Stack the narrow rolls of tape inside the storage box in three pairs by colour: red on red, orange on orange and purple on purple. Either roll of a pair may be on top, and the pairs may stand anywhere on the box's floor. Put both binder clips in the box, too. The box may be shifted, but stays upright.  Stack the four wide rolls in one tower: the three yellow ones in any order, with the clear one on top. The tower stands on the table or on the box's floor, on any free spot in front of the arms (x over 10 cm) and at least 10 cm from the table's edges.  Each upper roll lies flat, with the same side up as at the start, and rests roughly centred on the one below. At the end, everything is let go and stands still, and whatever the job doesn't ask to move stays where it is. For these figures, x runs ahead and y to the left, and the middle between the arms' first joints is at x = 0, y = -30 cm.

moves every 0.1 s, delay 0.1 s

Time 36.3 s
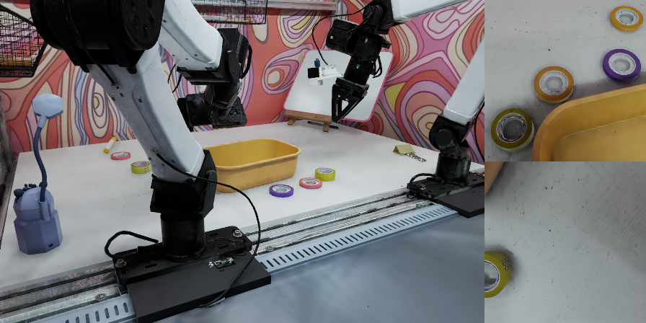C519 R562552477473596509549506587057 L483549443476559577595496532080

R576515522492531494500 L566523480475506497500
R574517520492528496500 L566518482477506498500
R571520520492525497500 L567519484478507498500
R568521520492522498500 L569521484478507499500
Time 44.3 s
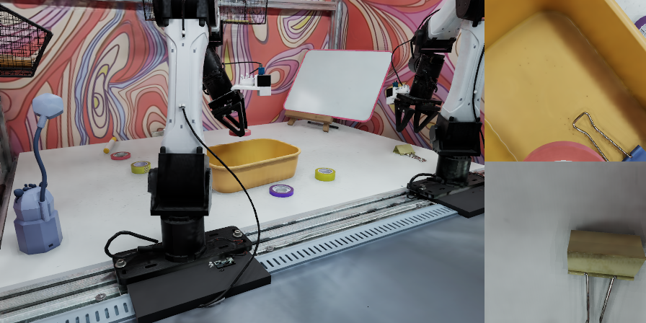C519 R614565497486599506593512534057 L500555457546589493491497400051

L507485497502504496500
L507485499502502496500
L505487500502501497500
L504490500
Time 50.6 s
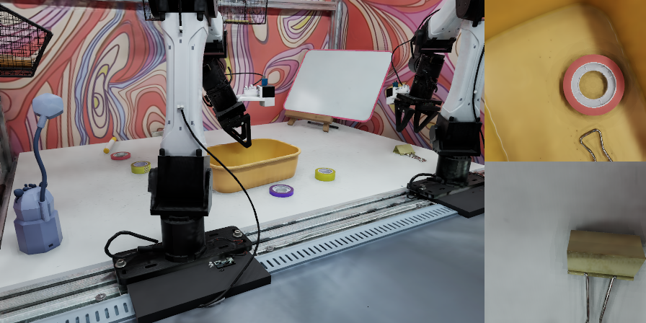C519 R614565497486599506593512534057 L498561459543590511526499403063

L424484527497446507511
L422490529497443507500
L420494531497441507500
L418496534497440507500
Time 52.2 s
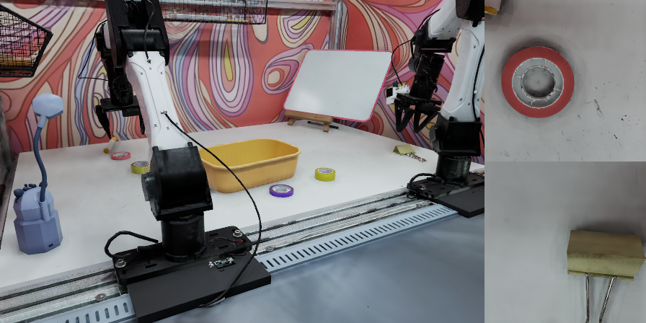C519 R614565497486599506593512534057 L420565486493597525590496543078

L493497500499498504500
L493497500499499505500
L494498501499499504500
L496500500
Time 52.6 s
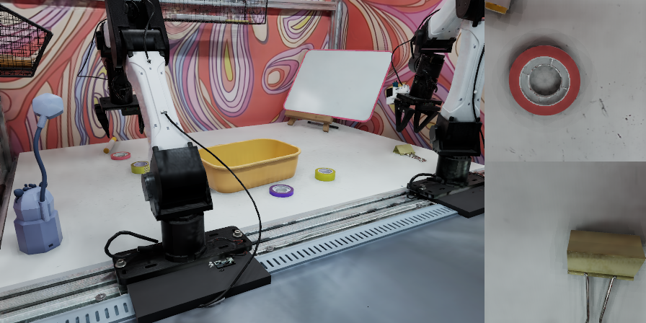C519 R614565497486599506593512534057 L419564486491597524589497545078

L498500501
hold
hold
hold
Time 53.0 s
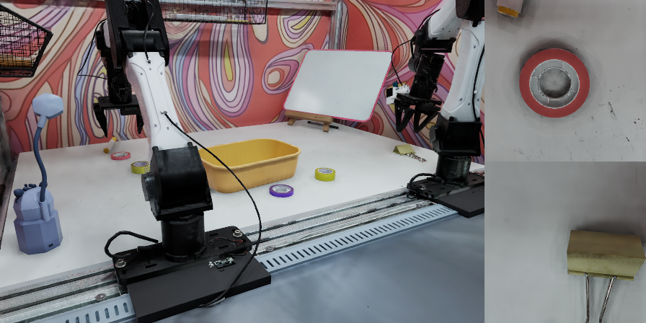C519 R614565497486599506593512534057 L418564486489597523589500545078

hold
L491505516508501503500
L482509531516501506500
L481525531518501507500
L482538525516502506500
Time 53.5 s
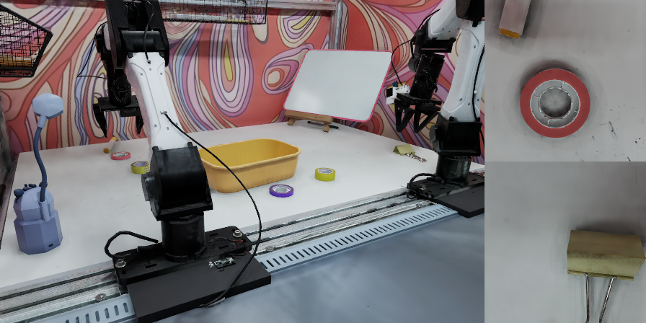C519 R614565497486599506593512534057 L416566490486595529589500545078

L486534516512501505500
L488520515512501504500
L491512514510502504500
L495511510508502503500
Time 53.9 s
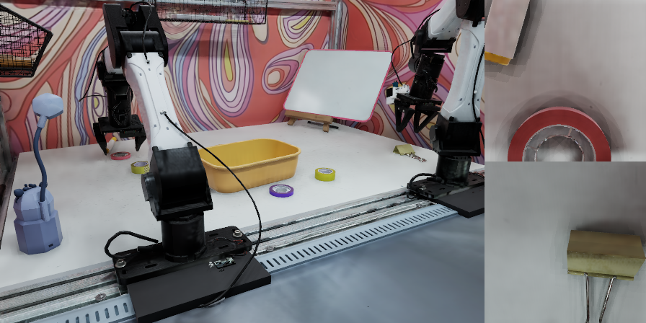C519 R614565497486599506593512534057 L414578492483592535589499546078

L498512504505502502500
L500515500503502500500
L503515493500502499500
L507518487497502497500
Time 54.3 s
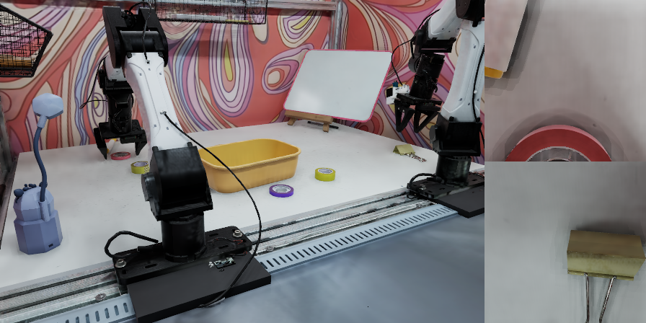C519 R614565497486599506593512534057 L413581493481590538589499546078

L508517485496502496466
L508517485495502496466
L508517484494502496481
L508517484494502496492
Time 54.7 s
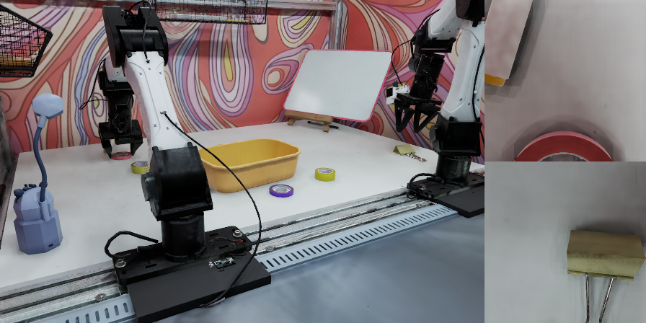C519 R614565497486599506593512534057 L413581494480589540589499546053

L509517484494502496492
L509517484494502496492
L502487494497501498490
L496458502499501500490
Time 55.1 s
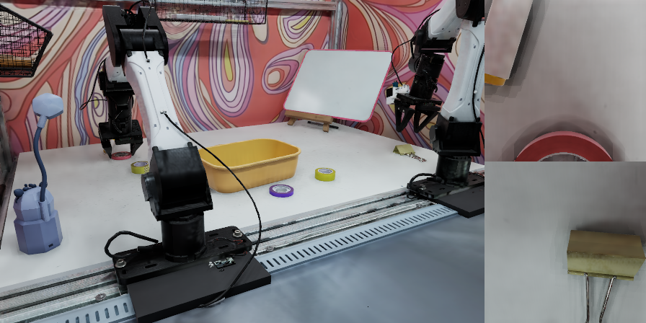C519 R614565497486599506593512534057 L413581494480589540589499546053

L505443499499508500490
L513435498502516501490
L539449482501528500490
L559453474502538500490
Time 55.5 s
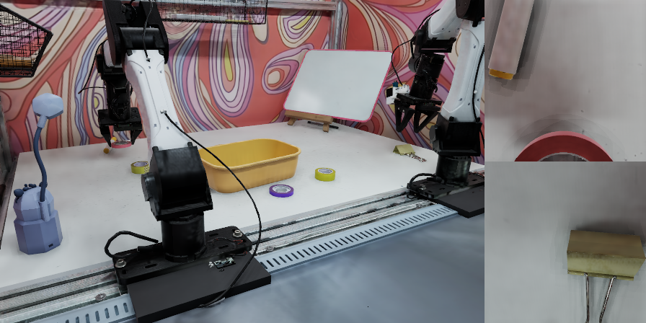C519 R614565497486599506593512534057 L415572492484591538592500539053

L574458472504547501490
L580462476507554501490
L585468479508560501490
L585473476507563500490
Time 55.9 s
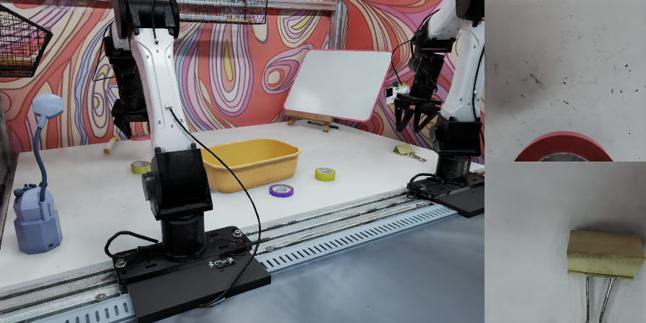C519 R614565497486599506593512534057 L435564481503593538600497499053

L584475473507564500490
L585476470507565499490
L586477467506565498490
L586479465506564497490
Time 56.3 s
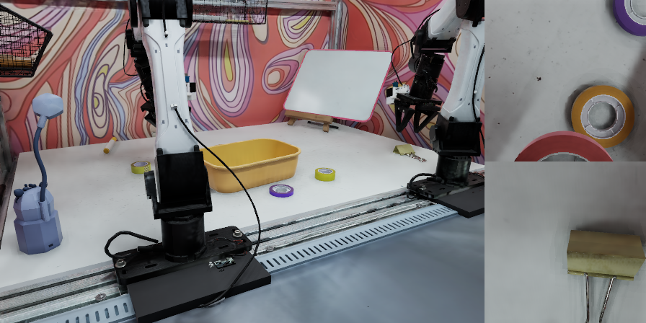C519 R614565497486599506593512534057 L460561473525592529581496442053

L585481462505561497490
L584483459505558496490
L579486460504551496490
L572490462504544496490
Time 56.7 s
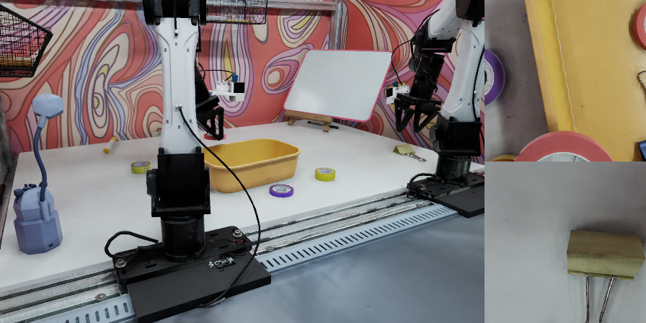C519 R614565497486599506593512534057 L486560464538592510534496406053

L555493470504531496490
L540495476504522496490
L523492486504512496490
L511488494504506496490
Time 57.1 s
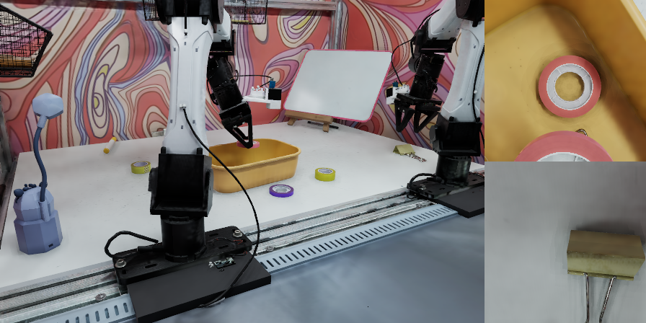C519 R614565497486599506593512534057 L504562455540592495501494400053

L506486499505503495490
L506486500505503495490
L506485500505502496490
L506486500505502496490
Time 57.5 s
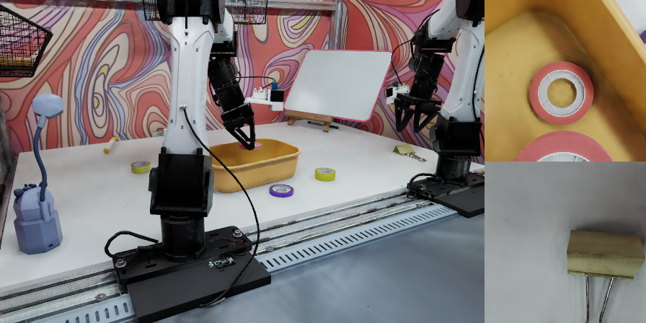C519 R614565497486599506593512534057 L505562454540592494498495400053

L505487500504501496490
L504492500502501497490
L503498499
hold
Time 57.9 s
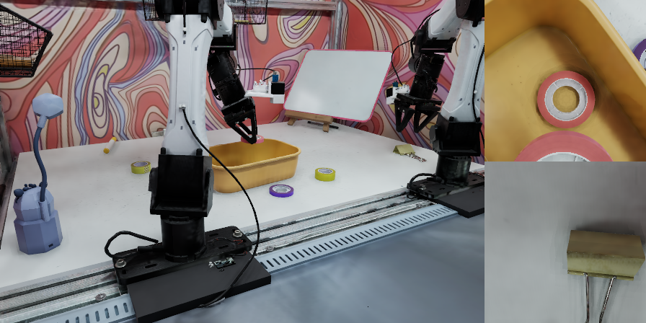C519 R614565497486599506593512534057 L506558455543590498497499400053

hold
L499502500
L499502500
L499502500
L499502499
L499502499
L499502499
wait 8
L506507502500501500490
L512513504500501499490
L520525505500503499490
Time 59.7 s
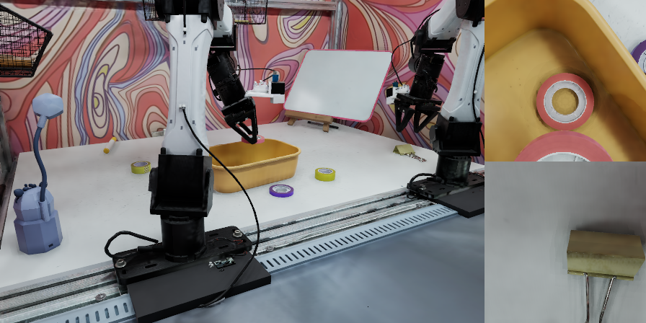C519 R614565497486599506593512534057 L506559454543590497496498400053

L526534506500504498490
L523537505502503498490
L517535505504501497490
L510526506506499497490
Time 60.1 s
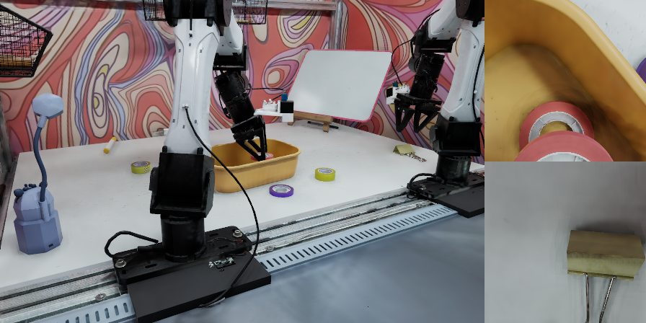C519 R614565497486599506593512534057 L512571453543590491491494401053

L508519509507499497490
L506512510506498497490
L505508509505498498490
L504504508504498498490
